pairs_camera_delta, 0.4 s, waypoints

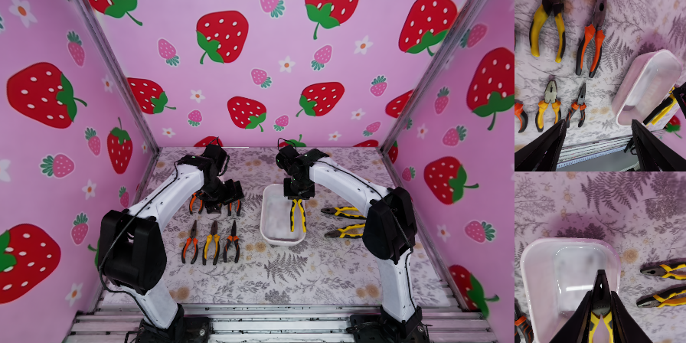R 147 90 818, 8 43 90, 100 1 -9, 28. L -90 114 757, 32 54 78, 90 -42 -8, 87. Camera 797, -1 -64 -77

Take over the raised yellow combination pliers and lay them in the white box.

R: position x=-16 y=-55 z=-79 rotation rx=+16.3 ry=-21.9 rz=+5.3 grip=-28 | L: position x=+41 y=-15 z=-13 rotation rx=-22.9 ry=+5.4 rz=-25.2 grip=+2
